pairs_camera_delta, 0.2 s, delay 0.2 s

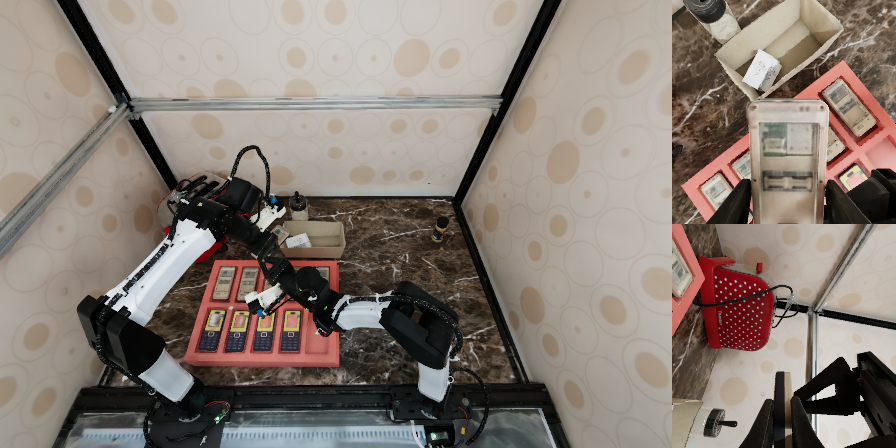R -195 99 785, -78 -48 40, -12 -51 -85, 14. L -185 52 796, 27 29 92, 79 49 -38, 52. Camera 885, 0 -64 -77

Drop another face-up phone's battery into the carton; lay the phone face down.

R: position x=+0 y=+0 z=+1 rotation rx=+0.3 ry=+0.3 rz=+0.2 grip=+14 | L: position x=+1 y=+0 z=+1 rotation rx=-0.2 ry=+0.1 rz=+0.0 grip=-15
